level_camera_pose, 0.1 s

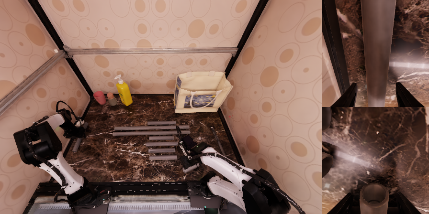R 172 778 207, -2 100 8, 92 -1 39, 65. L -562 773 367, -7 100 2, 100 7 4, 58. Camera 795, 0 77 64, 100 -1 0
R543695302498600508592499539065 L359693342493600502600507504058

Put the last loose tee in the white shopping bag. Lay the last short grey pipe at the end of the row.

R543695302498600508592499539025 L359693342493600502600507504018
